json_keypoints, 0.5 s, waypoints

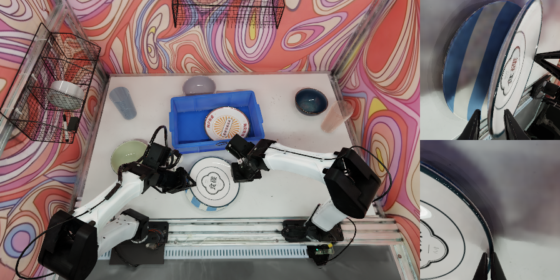R 185 -57 38, 1 19 -98, 13 -97 -19, 3. L 152 125 69, 4 -66 -75, 10 -75 66, 27. Camera -113 47 896, 48 1 -88, -1 -100 -1
{"right": {"points": [184.2, -79.4, 155.5, 183.5, -45.5, 39.8, 186.4, -67.8, 35.5]}, "left": {"points": [148.0, 204.0, 159.0, 154.8, 107.5, 84.1, 150.1, 142.8, 53.1]}}

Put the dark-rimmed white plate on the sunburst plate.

{"right": {"points": [184.3, -80.6, 154.9, 183.1, -47.4, 39.1, 185.8, -69.3, 34.9]}, "left": {"points": [150.3, 199.7, 155.3, 161.4, 104.5, 79.2, 156.4, 140.8, 48.2]}}
